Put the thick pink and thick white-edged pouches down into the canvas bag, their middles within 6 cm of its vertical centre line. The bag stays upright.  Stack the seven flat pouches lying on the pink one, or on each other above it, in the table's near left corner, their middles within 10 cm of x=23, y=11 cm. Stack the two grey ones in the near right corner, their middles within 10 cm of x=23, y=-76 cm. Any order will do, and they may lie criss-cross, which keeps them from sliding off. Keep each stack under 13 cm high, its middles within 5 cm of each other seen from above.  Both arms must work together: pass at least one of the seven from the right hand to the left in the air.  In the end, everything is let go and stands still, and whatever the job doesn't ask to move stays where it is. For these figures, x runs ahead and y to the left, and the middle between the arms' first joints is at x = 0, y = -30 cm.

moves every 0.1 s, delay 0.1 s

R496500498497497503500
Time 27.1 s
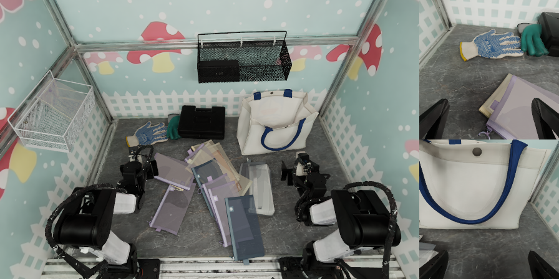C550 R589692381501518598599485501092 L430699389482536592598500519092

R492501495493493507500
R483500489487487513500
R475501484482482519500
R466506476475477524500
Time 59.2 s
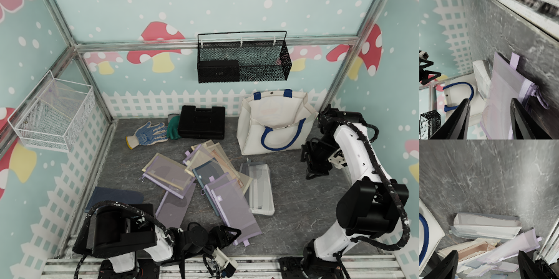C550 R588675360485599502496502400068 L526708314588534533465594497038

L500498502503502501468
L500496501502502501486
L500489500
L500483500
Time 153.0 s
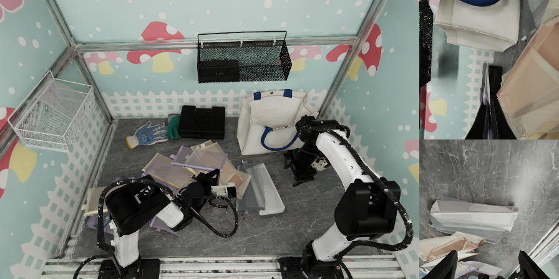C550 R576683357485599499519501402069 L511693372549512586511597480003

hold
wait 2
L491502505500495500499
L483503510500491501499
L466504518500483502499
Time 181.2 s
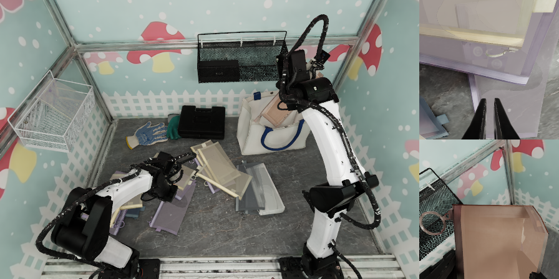C550 R579613405547540579573533440065 L460714353505598518593502462007

R541506548521522505490 L500498501
R532507540516517504490 L500498501
R526502531514514503490
R517496519511509502490
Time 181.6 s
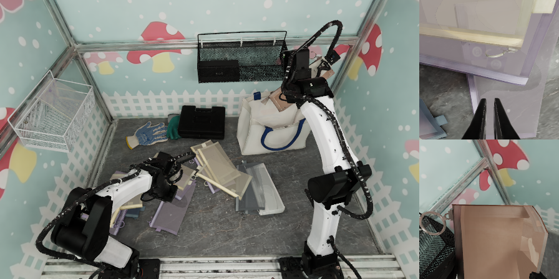C550 R590617417560531573558546433065 L460714353506598518593501463007

R510490510510506501490
R507489506508504501490
R506491505507503500490
R506493505505503500490
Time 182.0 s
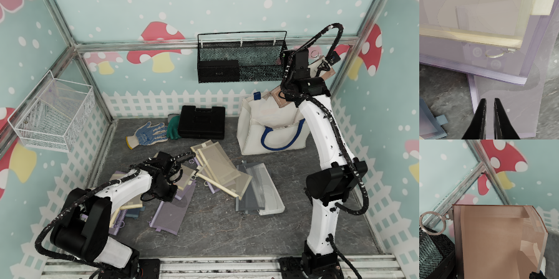C550 R592617420563529572555550433065 L460713353507598519593501463007

R506494504505503500490
R505496503503502500490
R504498503
R502500503
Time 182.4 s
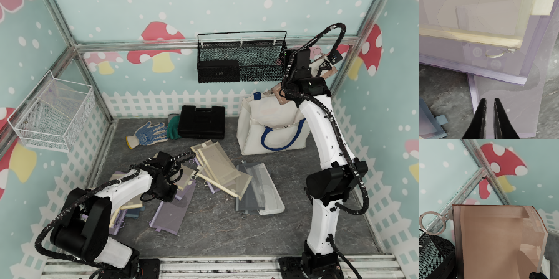C550 R593615420564526572553553434065 L460713353507598519593501463007

R500502503
R499502502
R499502501
hold
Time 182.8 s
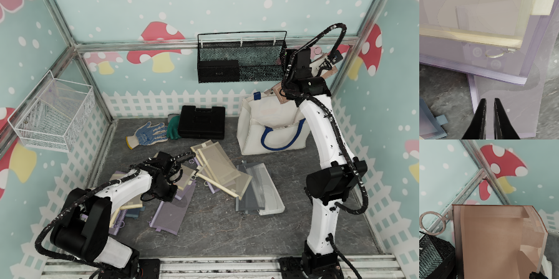C550 R594615421565525572553553434065 L460713353507598519593501463007

hold
hold
hold
hold
L500511498499506500494
